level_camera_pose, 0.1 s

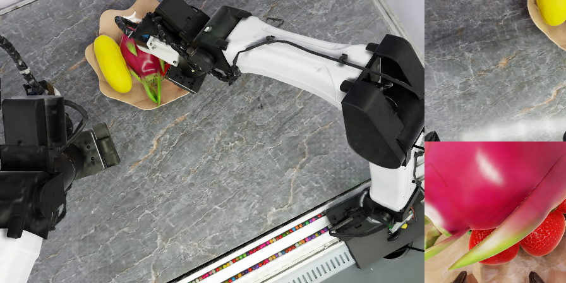R -58 691 282, -31 94 16, 40 -2 92, 46. L -222 586 101, -11 92 37, 96 0 30, 93. Camera 747, 1 98 19, 100 -1 0
R486673321469594516540498592046 L445646275489592537596500530093

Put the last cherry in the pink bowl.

R488660319465592517540498592046 L445646275489592537596500529093
